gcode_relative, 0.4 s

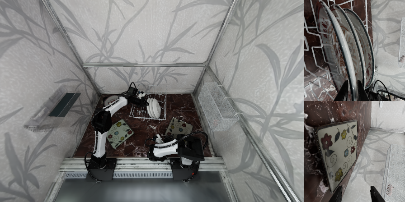R 152 -214 118, 77 -50 -40, 36 -17 92, 40. L 442 -29 171, 8 -82 -56, -15 -57 81, 13. Camera -127 -72 905, 64 1 -77, 0 -100 -1

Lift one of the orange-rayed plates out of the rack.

T1 G91 G1 X0.0 Y0.0 Z0.0 A0.0 B0.0 C0.0 S40.5
T2 G91 G1 X-0.7 Y0.5 Z6.2 A-0.3 B0.2 C0.1 S0.0
